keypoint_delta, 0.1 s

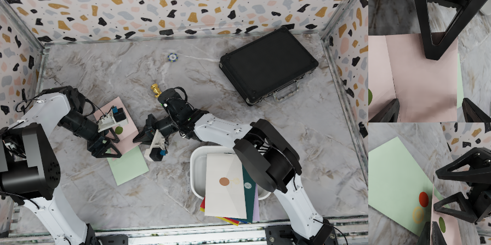R -151 779 255, -87 39 -29, -48 -81 34, 2. L -215 784 235, 63 73 -27, 29 -53 -79, 72. Camera 828, 0 93 38, 100 0 0

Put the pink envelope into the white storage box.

R500463492501501500505509497 L489456488496509493488510524
